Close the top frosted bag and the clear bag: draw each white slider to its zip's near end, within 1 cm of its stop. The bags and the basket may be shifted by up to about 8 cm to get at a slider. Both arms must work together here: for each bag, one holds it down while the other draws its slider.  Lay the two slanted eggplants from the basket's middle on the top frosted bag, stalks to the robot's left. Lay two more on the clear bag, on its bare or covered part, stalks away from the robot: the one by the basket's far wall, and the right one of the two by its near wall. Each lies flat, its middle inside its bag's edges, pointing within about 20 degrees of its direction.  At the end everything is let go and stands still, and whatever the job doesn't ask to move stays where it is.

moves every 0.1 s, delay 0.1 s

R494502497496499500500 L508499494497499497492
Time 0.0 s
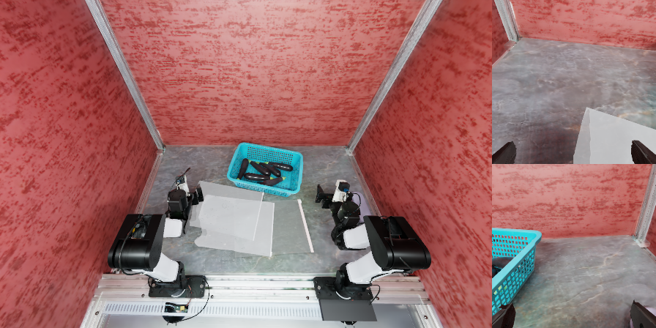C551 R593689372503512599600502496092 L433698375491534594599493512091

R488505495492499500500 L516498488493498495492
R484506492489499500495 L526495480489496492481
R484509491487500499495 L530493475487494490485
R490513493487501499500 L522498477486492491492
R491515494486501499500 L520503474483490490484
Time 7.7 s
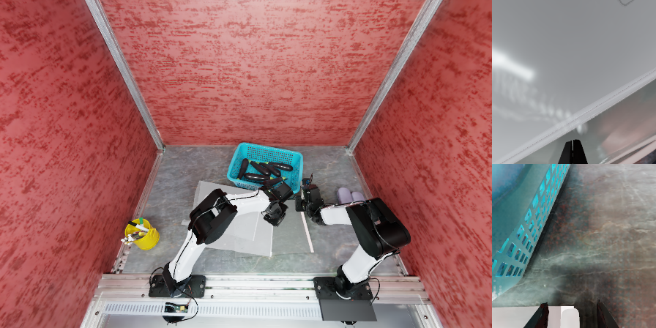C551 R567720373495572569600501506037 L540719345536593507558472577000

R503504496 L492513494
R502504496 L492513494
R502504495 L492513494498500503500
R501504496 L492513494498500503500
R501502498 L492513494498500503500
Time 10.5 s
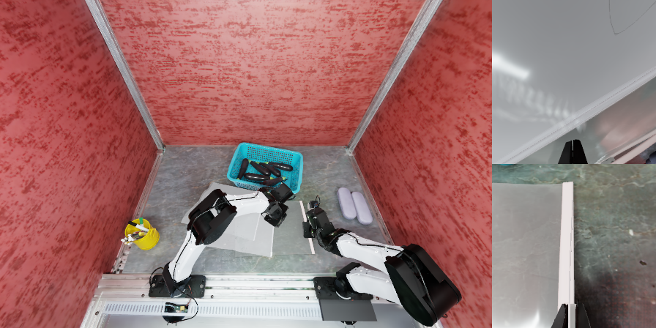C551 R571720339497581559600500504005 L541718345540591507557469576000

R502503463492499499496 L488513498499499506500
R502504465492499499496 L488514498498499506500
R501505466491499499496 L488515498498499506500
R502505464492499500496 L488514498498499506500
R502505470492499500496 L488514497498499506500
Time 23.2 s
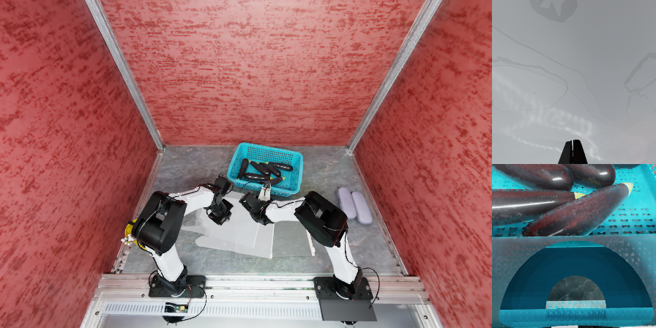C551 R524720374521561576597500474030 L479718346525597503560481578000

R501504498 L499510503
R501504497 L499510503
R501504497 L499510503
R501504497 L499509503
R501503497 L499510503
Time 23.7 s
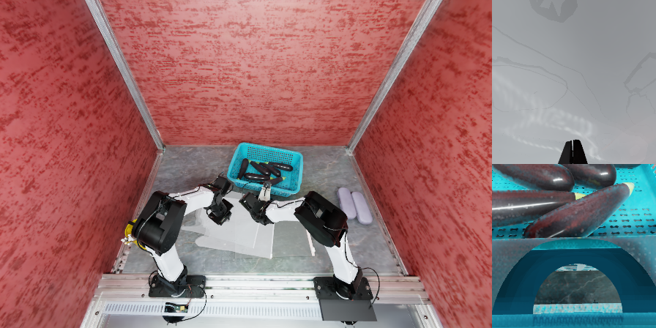C551 R524720374520561577597501474030 L479718346525597503560481578000

R501503497498499499470 L499510503
R501503497498499499470 L499509503
R503504497498499498488 L499509503
R501504497 L499510503
R501503497 L499510503
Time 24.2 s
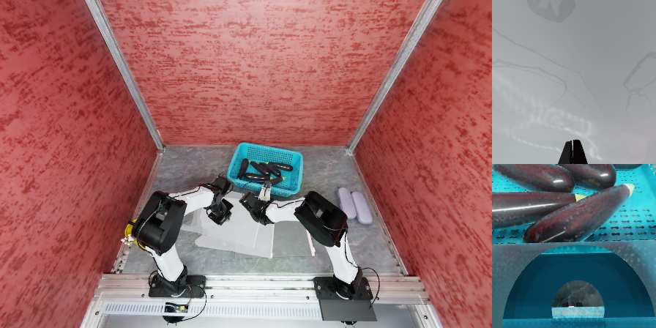C551 R524720374520561577597501474005 L479718346525597503560481578000

R502503497 L499510503
R499503485497500499496 L499510503
R495503474497500499496 L499510503
R493503461496500500496 L499510503
R491503452496500500496 L499510503
R490503448495500500496 L499510503
R489503448494500500496 L499510503
R489503448494500501496 L499509503
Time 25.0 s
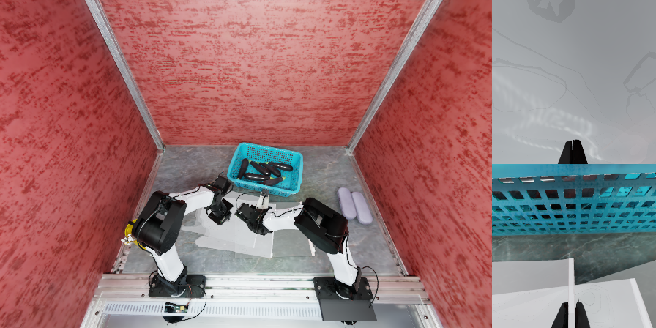C551 R521720362520561577597501474005 L479718346525597503560481578000

R489502447494500501496 L499509503
R488502447494501501496 L499510503
R488502447493501502496 L499510503
R488502448493501502496 L499510503
R487502448493501502496 L499510503
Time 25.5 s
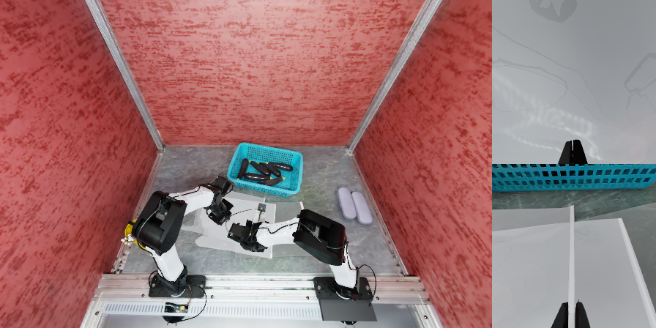C551 R516720344520562576597500475005 L479718346526597503560481578000

R489502459493500502496 L499510503
R489502461493500501496 L498510504
R489502465494500501496 L498510504
R489502465494501501496 L498510504
R490502470494500501496 L498510504
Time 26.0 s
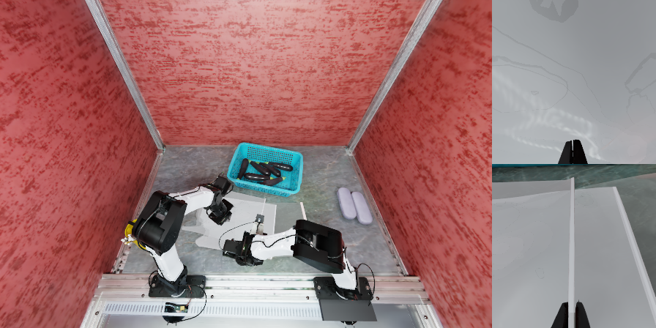C551 R514720332519564574597500474005 L479718345526596503560481578000

R491502473494500501496 L498510504
R491502475494500501496 L497510504
R492502476494500501496 L497510504
R492502478494500501496 L498510504
R492502479494500501496 L498510504
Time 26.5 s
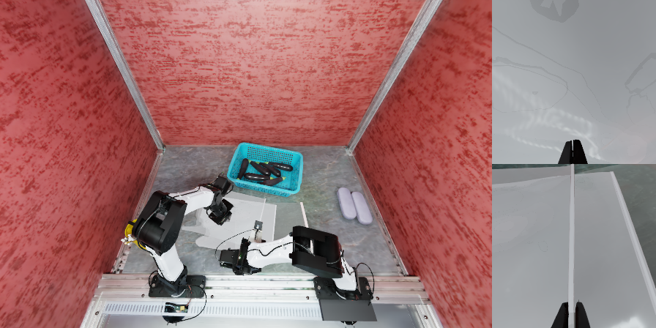C551 R512720326519565573597500474005 L479718345527596503560481578000

R492502480494500501496 L498510504
R493502480495500501496 L497510504
R493502482495500501496 L497510504
R494501485495500501496 L497510504
R494501487495500501496 L498510504
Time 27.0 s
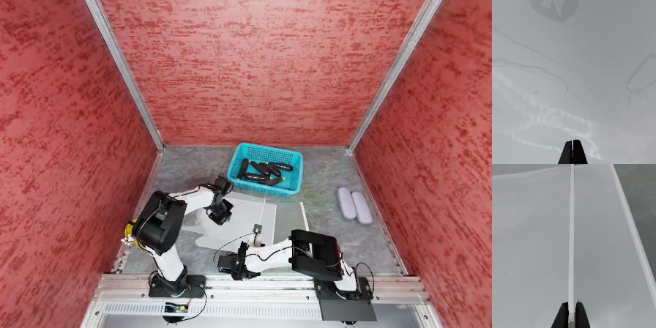C551 R511720322519566573597500474005 L479718345527596503560481578000

R495501489495500501496 L497510504
R495502490496500501496 L497510504
R495501491496500501496 L498510504
R495501491496500501496 L498510504
R495501492496500501496 L497510504
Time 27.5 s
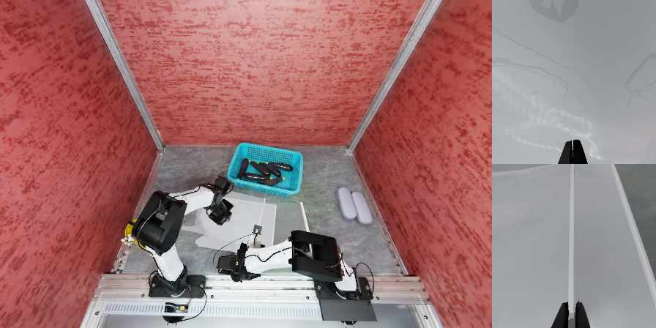C551 R511720321519567572597500474005 L479718345527596503560481578000

R496501492497500501496 L497510504
R496501493 L497510504
R496501494 L497510505
R496501495 L497510505
R497501496 L497510505502501502500
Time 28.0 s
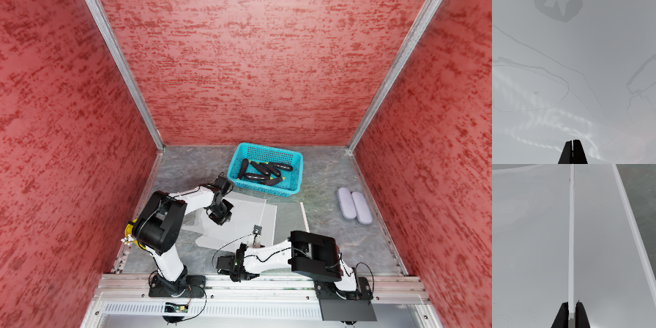C551 R510720320520568571596500473005 L480718345527596502560481578000

R497501496 L497510505502501502500
R497501497 L497510505503501502500
R497501497 L496510506503501502500
R497501497 L496510506503501502500
R497501497 L496510506503501502500
R497501497 L496510506503500502500
R497501497 L496510506503500502500
R497501498 L496510506503500502500
R497501498 L496510506503500502500
R497501498 L496510506503500502500
R497501498 L496510506503500502500
R499501499499499500526 L498505503501500501500
R500500500500500500526 L500500500500500500500
R500501502500500500519 L501488503504500498500
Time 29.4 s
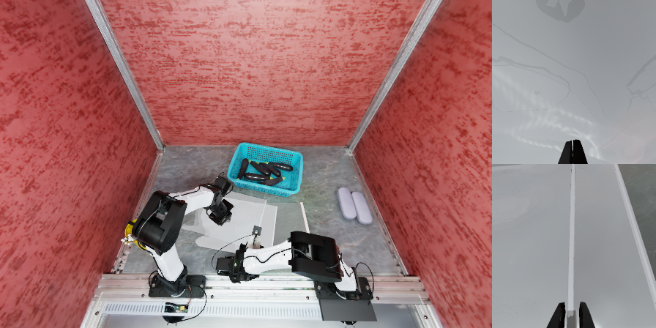C551 R510720318520569570596498474019 L480718345527596502560482578000

R499501509502502503500 L503476507509500496500
R500501512503503503500 L503462512514500494500
R501500513503503503500 L503448517518500492500
R501500513504503503500 L506437524523500489500
R498487512504503507500 L496436531525503494514
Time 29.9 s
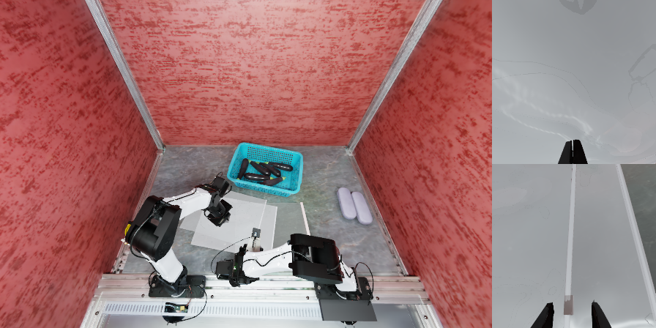C551 R510720316520570569597497475029 L479713344528596505560478577000

R495474512504502512500 L484440534525506500508
R493460511505502516500 L476451533523508506518
R490447511508501518500 L476456532522509509511
R488437513510501519500 L477459529522510510508
R493449514511501514500 L485462525519509506500
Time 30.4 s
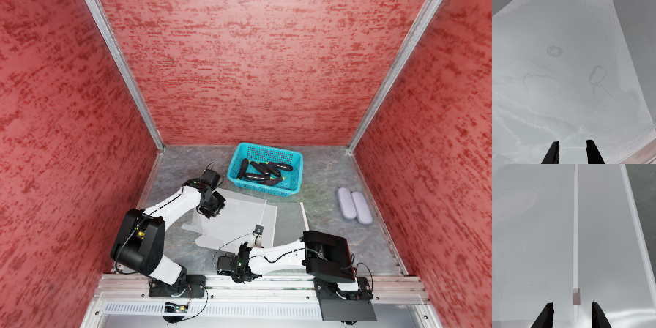C551 R508714316511576565596509473029 L471703349523595519565470570020

R498451520511501512500 L484461527520508507516
R500450525511501512500 L482459529521509508516
R502442530511500514500 L478458532522509509509
R506443539511496509500 L476456533523509510516
R510450546511491503500 L475456533523510511515
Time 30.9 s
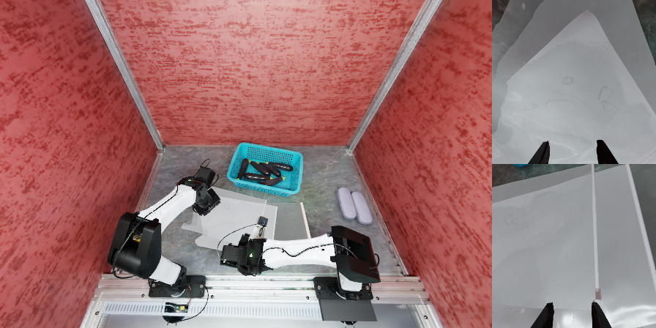C551 R506700319498576565593525474029 L462700352513596525575475561039

R514459551510488497500 L476455533524510511508
R511469540510490496500 L483458530521508508500
R509468539510489496500 L483457531522508508516
R510467541510487495500 L482456532523509508516
R513464547509486495500 L477453535525509510509
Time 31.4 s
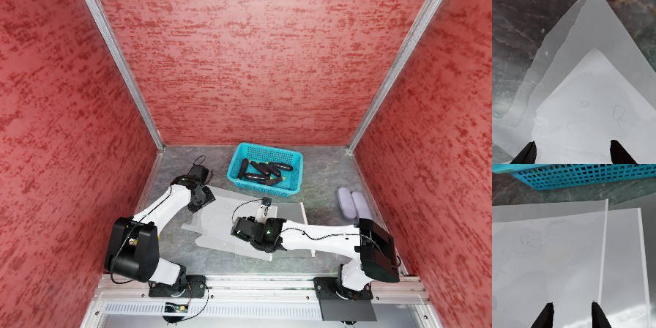C551 R509692332490577564596524487029 L453698355502595531584481551062

R513466541510490497500 L483455533523507507500
R511467539510489497520 L483456532523508508515
R510466540510487496520 L481457532523508509515
R513464547510486496511 L476455534525509511509
R512463542511491498500 L482457530523507509500
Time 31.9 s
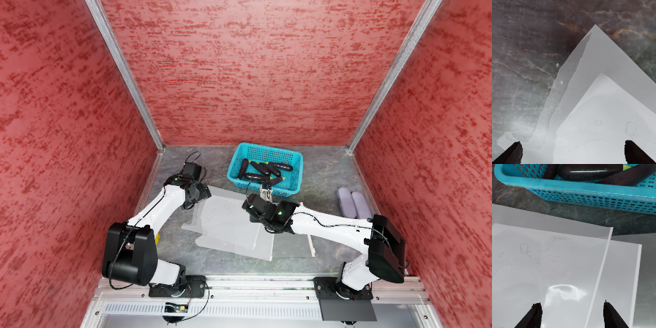C551 R514688345484579559598517503048 L445694359494591540589487543081

R508461543512490499500 L482458530523508510510
R507460546512488499500 L480457530523509510510
R510460553511487498500 L475455531525509512506
R510465547512491498500 L480455529523507509500
R509473545511490496500 L484454529523507509500
